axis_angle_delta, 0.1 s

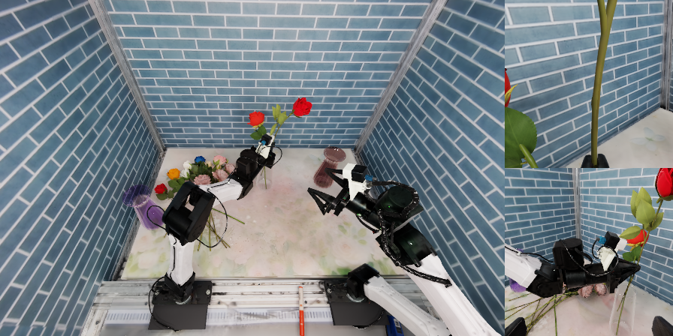R 213 -137 400, 67 74 1, 74 -67 1, 92. L 489 -26 287, 83 -56 7, -55 -83 -13, 4. Camera -145 73 876, 65 -2 -76, -1 -100 1

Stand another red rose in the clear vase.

right position: 0.0 0.0 0.0; rotation: 0.50 -0.86 0.06 0.1; gripper: 9.2
left position: -0.4 -0.1 -2.2; rotation: 0.35 -0.94 -0.01 1.1; gripper: 0.0
